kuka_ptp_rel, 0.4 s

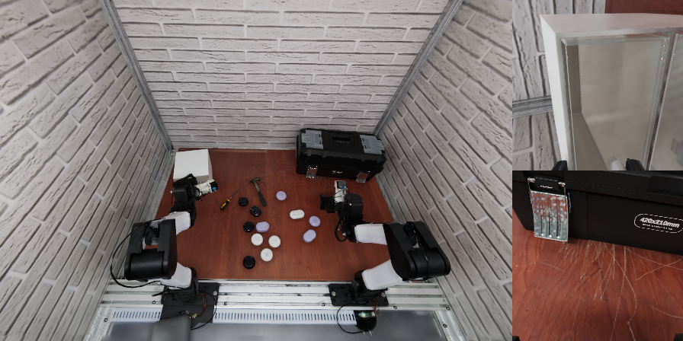R joints 5 87 22 42 2 -2, 385 -281 79, 91 4 -42, 7 -100 5, 88. L joints 7 86 32 35 -5 89, 422 360 133, 93 17 -33, -33 -6 -94, 33. Camera -121 81 877, 63 -1 -78, 0 -100 2

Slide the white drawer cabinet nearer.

L: PTP_REL {A1 -6.50, A2 -10.14, A3 -5.55, A4 -6.82, A5 -19.13, A6 -6.56}
L: GRIP(21.8)
